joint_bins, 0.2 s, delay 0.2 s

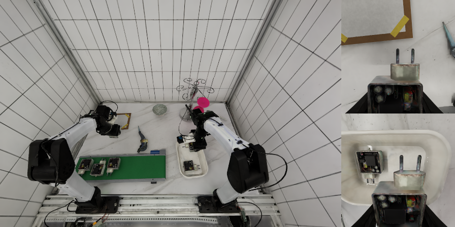R joints 17 95 76 -72 -6 -79, 272 -205 126, -5 9 -99, 99 10 -4, 59. L joints 0 100 72 -45 1 3, 379 303 94, 28 -2 -96, -6 -100 0, 59. Camera -54 -65 800, 65 0 -76, 0 -100 0

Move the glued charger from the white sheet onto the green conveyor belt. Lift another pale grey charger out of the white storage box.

128 128 128 128 128 128 123 119 112 114 125 124 117 124
